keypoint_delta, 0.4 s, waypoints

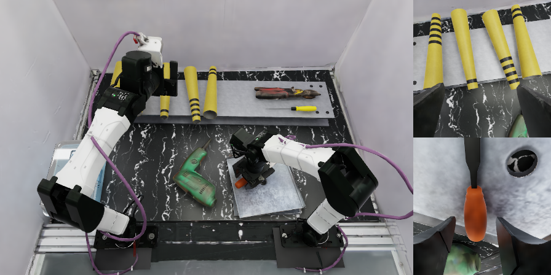R 127 901 362, 4 100 6, 61 2 -79, 48. L -150 617 578, 15 43 89, 99 0 -16, 88. Camera 940, -1 86 51, 100 1 0

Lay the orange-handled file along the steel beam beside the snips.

R498508502500501499505498491 L500500500504500499496500501
